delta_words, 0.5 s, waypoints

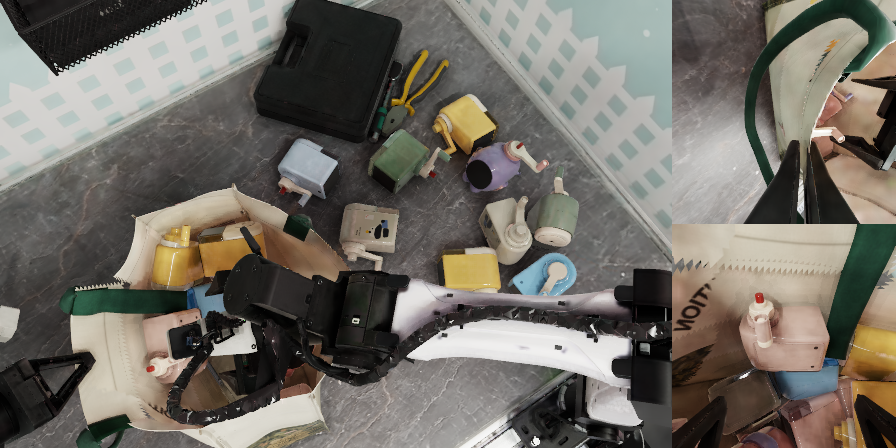R -139 673 107, -72 70 1, -20 -21 96, 94. L -287 633 65, 53 62 58, 67 -73 16, 3. Camera 820, 0 94 35, 100 0 0

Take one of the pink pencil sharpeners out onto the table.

R left 13 down 4 near 11 ccw 3 tipleft 4 open 1 L right 0 tipaway 0 close 3
